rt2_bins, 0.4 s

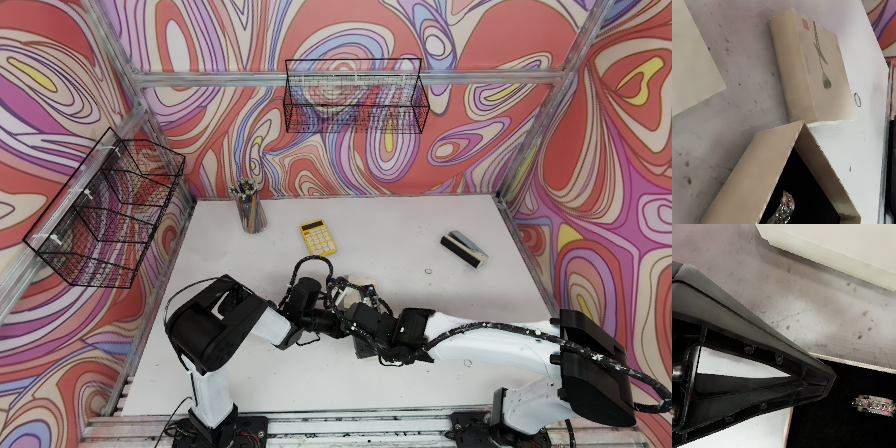R 186 -23 86, 42 20 -88, 22 -97 -12, 2. L 228 -15 44, 2 -92 -39, -49 -35 80, 0. Camera -116 48 845, 66 0 -75, -2 -100 -1

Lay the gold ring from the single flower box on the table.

0 134 122 128 126 126 129 255 128 128 129 128 128 128 255
